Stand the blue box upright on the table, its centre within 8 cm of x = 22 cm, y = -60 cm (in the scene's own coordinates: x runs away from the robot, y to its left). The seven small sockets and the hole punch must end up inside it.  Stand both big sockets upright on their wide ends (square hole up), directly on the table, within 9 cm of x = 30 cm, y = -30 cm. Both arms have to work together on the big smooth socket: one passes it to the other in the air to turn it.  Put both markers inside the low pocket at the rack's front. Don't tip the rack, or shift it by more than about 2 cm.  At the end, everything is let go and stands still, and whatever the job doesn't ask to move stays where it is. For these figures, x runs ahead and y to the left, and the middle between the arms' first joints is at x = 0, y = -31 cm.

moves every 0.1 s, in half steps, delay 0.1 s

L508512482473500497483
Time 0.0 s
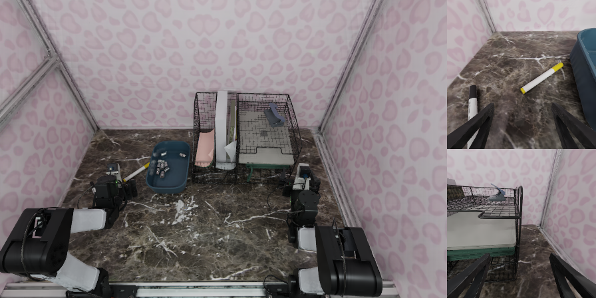C550 R575678376516503599599495484088 L404705379478551583598507521089

L518522462447498493483
L528496470441496490475
L535468480444496489484
L542466483442496489479
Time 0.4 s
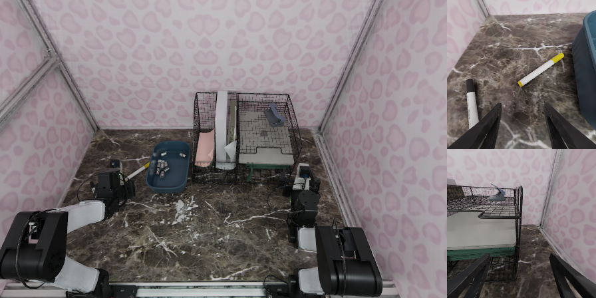C550 R575678376516503599599495484088 L406704378480566572598508519062

L546470478437494489487
L557484483433496489489
L566498482428496490495
L571510482430496490500
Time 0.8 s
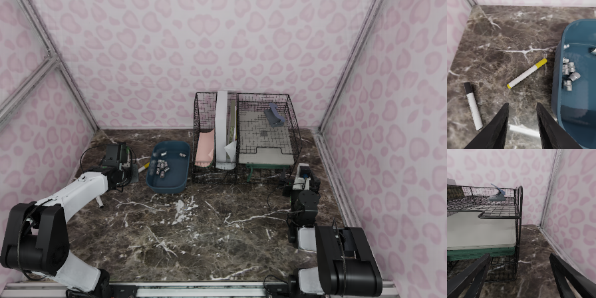C550 R575678376516503599599495484088 L415695383485581556598507517043

L572510483433496489500
L572512484437496491500
L570512488439496490500
L570520493445496492491
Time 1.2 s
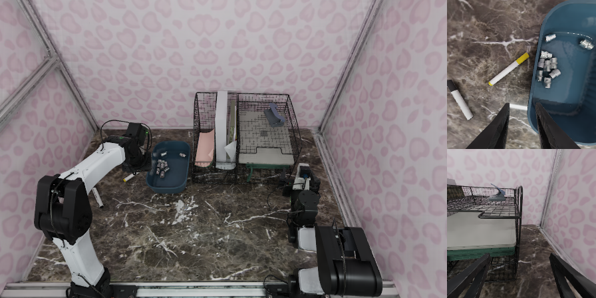C550 R575678376516503599599495484088 L427694389490594533599506515041

L571526497451498493491
L560528501463498495491
L547526507476500496500
L524516495483498499500
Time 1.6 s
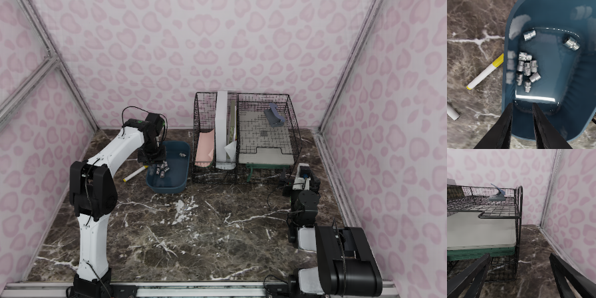C550 R575678376516503599599495484088 L439697396494598517599503513030

L508506486487498501500
L501502481488498502500
L502500486491498501500
L501504487493498501500
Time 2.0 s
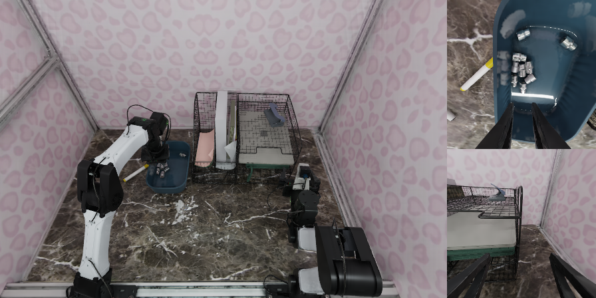C550 R575678376516503599599495484088 L441698396495599514599503513029

L503504488493498501500
L502506490495498502500
L501504492
L502500496
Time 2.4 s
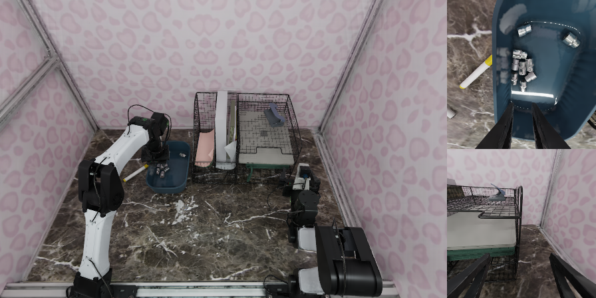C550 R575678376516503599599495484088 L441699395495599512599504514029

hold
hold
hold
hold
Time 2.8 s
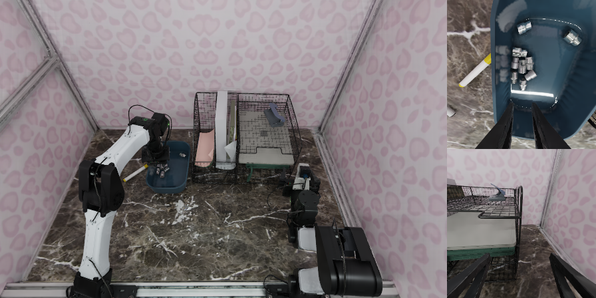C550 R575678376516503599599495484088 L441699395494599511599504514029

L497528492484506498500
L494556482468510498500
L495580487461510495500
L494590489458508496500
L489568495471504497500
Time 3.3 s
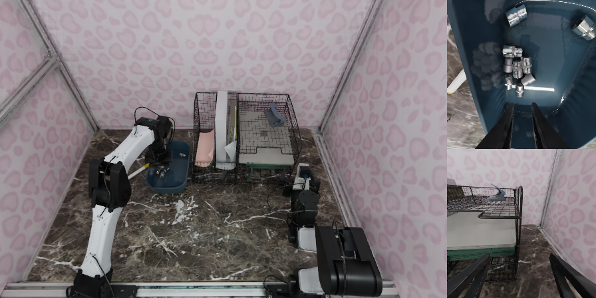C550 R575678376516503599599495484088 L442707395495600500599505510029

L487544499484502498500
L487516490492502499500
L493502495
L493500495
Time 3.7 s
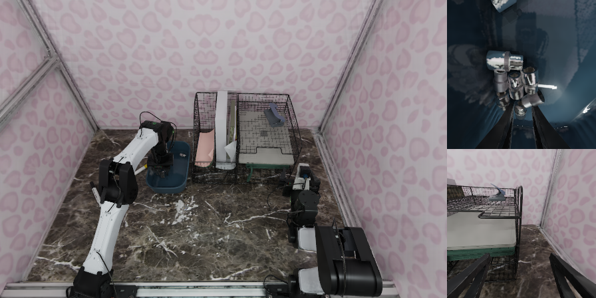C550 R575678376516503599599495484088 L442715396495600492599506509029

L493500497
L493500495
L493500495
L493500497
L493498497
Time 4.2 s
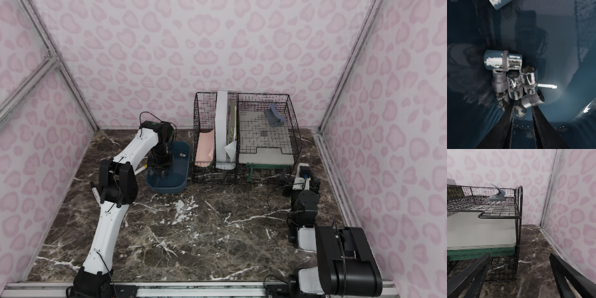C550 R575678376516503599599495484088 L442716395496599491599505509029

L494496498
L496496498
L500494500
L499492502
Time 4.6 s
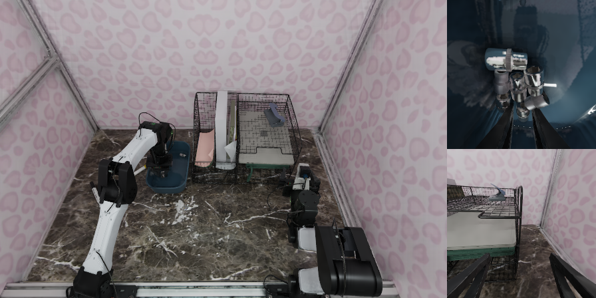C550 R575678376516503599599495484088 L441716395496599489600505508029

L499492502
L499492502503498499471
L499492502503498499471
L502494512506498500484
L501494522511498500484
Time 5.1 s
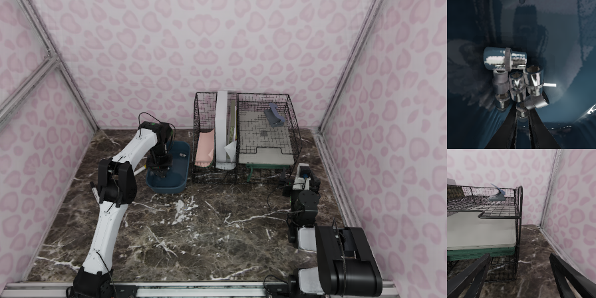C550 R575678376516503599599495484088 L441716395496599489600504508018

L507468531526502500484
L512442538544504499490
L515402530556512495490
L523368529567518491490
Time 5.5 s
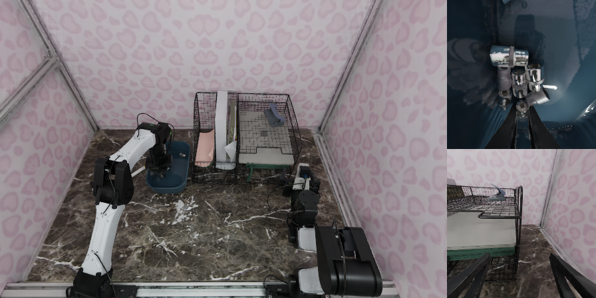C550 R575678376516503599599495484088 L440714394497600496600503508018

L543368520572526484490
L563390509572530483490
L582426491566532482490
L596448488567532480490
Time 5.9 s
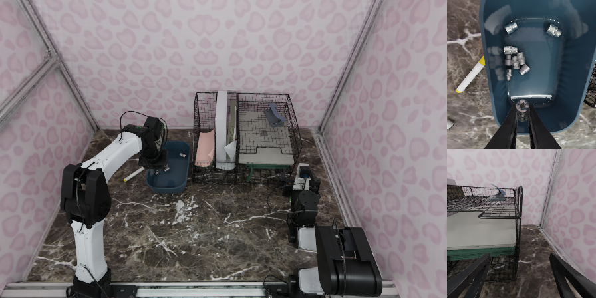C550 R575678376516503599599495484088 L443696390504597524600496498018

L608454485570534477490
L614450483574534474490
L618442482580536470490
L621438481585538468490
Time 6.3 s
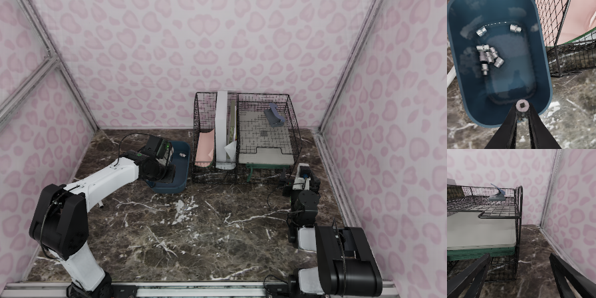C550 R575678376516503599599495484088 L456695378518588545597491479018

L613442478586538467490
L606442479586536467490
L596444484581534467490
L588442487579532466490
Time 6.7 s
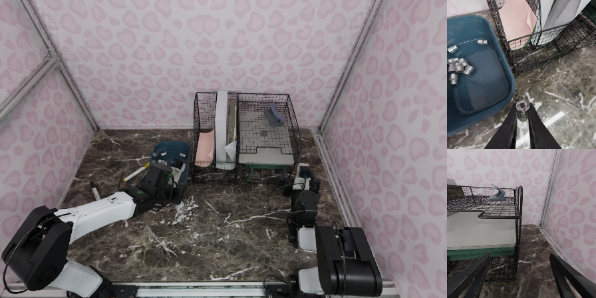C550 R575678376516503599599495484088 L469697366538569562589490456018

L577442493575528466490
L568444494573528466490
L553462503565524469490
L538486507557522472490
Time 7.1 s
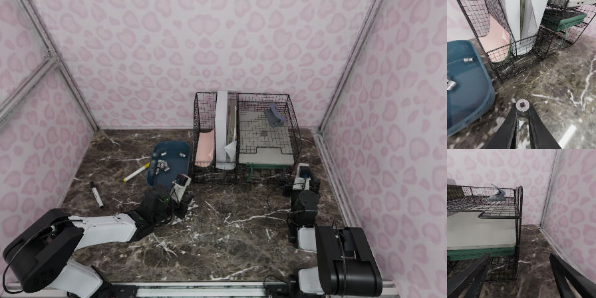C550 R575678376516503599599495484088 L476699361553547570581496442018

L529514508544518477490
L522528509534514482490
L516530509522508488490
L510528508512504492490
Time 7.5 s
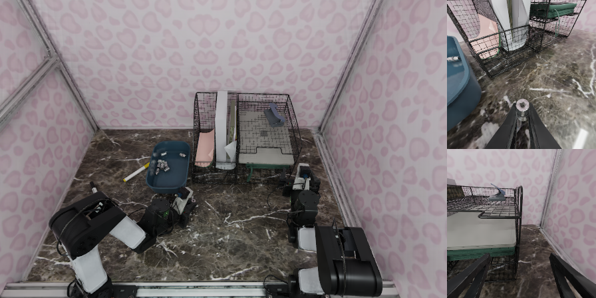C550 R575678376516503599599495484088 L478712359559540570576500435018

L512500507513502490490
L512490507510502491490
L508490506509502495490
L509492504507502494490
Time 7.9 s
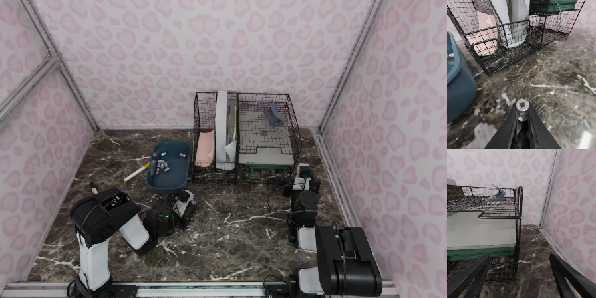C550 R575678376516503599599495484088 L478715359560537570576500435018

L509492504507502494490
L509490504507502494490
L507490503506502496490
L507492503506502496490
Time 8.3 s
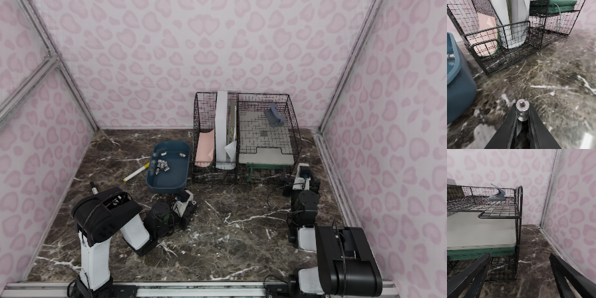C550 R575678376516503599599495484088 L478715360561536571576500435018

L507492503
L506494502
L504492502
L504494502
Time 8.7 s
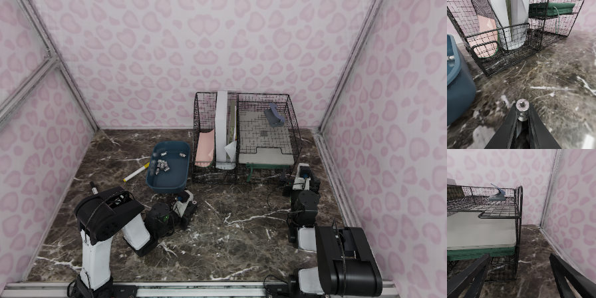C550 R575678376516503599599495484088 L478715360561534571576501435018

L504496502
hold
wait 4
L499500502497500501522
L499500502497500501522
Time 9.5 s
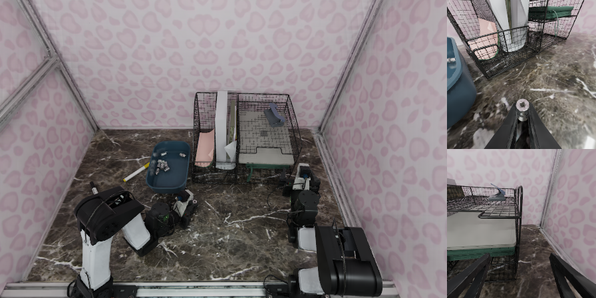C550 R575678376516503599599495484088 L479714360562533571576501434019

L496506498497500503518
L496512494494500504500
L477508477486496507500
L457506463480490511500
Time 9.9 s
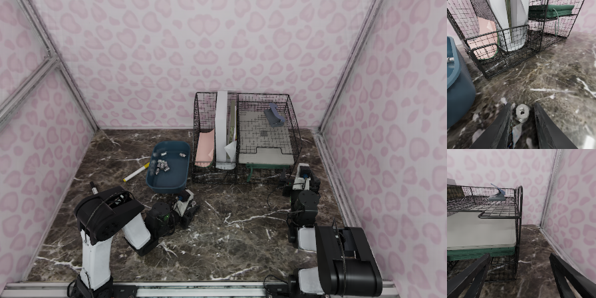C550 R575678376516503599599495484088 L479715360561534571575501434038

L447492460471478512500
L446486469462466512500
L453484483459458511500
L455488488453454513500
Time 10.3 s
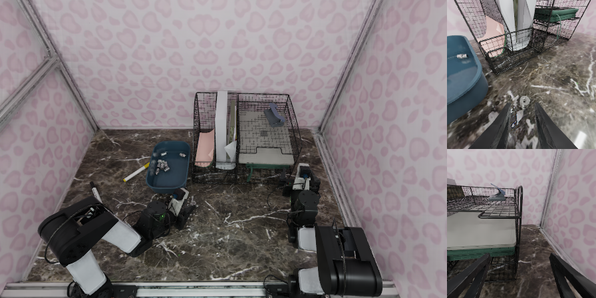C550 R575678376516503599599495484088 L474707356556540573580497440038

L454492500452448512500
L451492503450446511500
L440498508445440512500
L432498513442434510500
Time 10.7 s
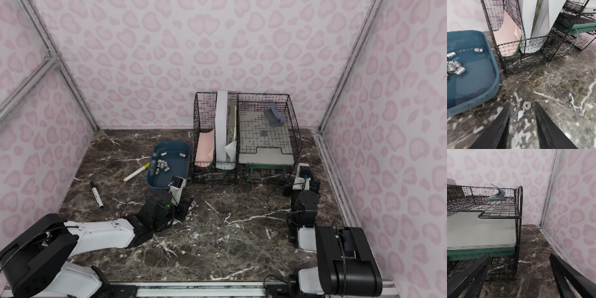C550 R575678376516503599599495484088 L473698359541552575590488459038

L429500520440430509500
L423502522440426509500
L417516528436424512500
L414526525433426515500
